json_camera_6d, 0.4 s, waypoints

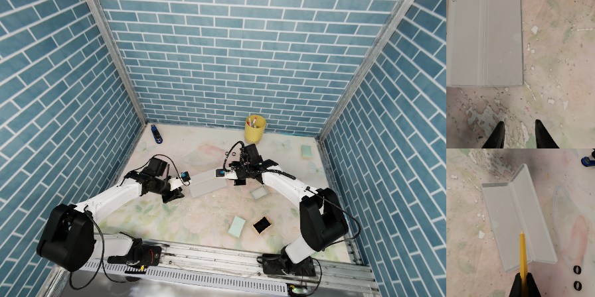R 12 125 838, -66 25 71, -9 -96 26, 5. L -192 202 838, 50 39 77, 37 71 -60, 30. Camera 861, 2 -64 -77
{"right": {"position": [0.012, 0.125, 0.838], "rotation": [-0.750, -0.106, -0.653, -0.087, -0.963, 0.256], "gripper": 0.005}, "left": {"position": [-0.192, 0.202, 0.838], "rotation": [0.779, -0.590, -0.212, 0.373, 0.709, -0.599], "gripper": 0.030}}

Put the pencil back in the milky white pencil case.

{"right": {"position": [-0.011, 0.145, 0.846], "rotation": [-0.745, -0.029, -0.666, -0.208, -0.939, 0.274], "gripper": 0.000}, "left": {"position": [-0.192, 0.207, 0.835], "rotation": [0.786, -0.582, -0.209, 0.364, 0.709, -0.605], "gripper": 0.030}}
